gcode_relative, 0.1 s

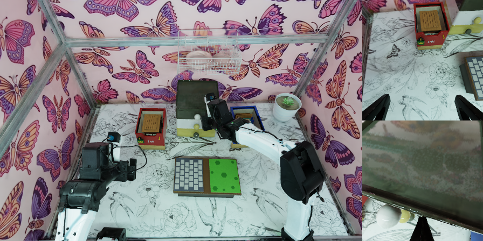R 491 -44 180, 77 21 -61, 26 -97 -1, 0. L 233 282 255, 71 -9 -70, -13 -99 -1, 86. Camera -123 71 906, 64 0 -77, -1 -100 -1

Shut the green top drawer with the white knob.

T1 G91 G1 X-14.5 Y-5.2 Z-2.0 A-0.4 B3.3 C-1.1 S40.0
T2 G91 G1 X0.0 Y0.0 Z0.0 A0.0 B0.0 C0.0 S85.7
